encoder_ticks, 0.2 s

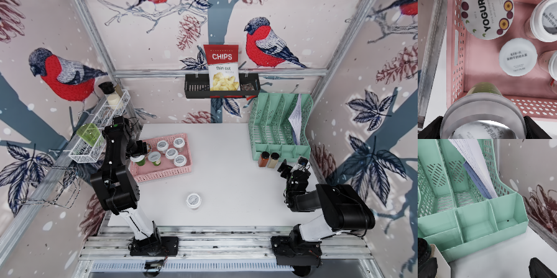R joints -1 88 11 65 23 9, 348 -372 118, 90 -39 -21, -41 -91 -9, 85. L joints 20 103 96 -69 1 3, 367 429 180, 22 7 -97, 28 -96 0, 72. Camera -123 64 878, 65 1 -76, 0 -100 -1
2033,3054,2177,2788,2307,2152,85,2272,3222,3144,1261,2065,2082,72

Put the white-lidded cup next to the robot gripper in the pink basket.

2033,3054,2177,2788,2307,2152,85,2267,3215,3016,1380,2064,2080,69
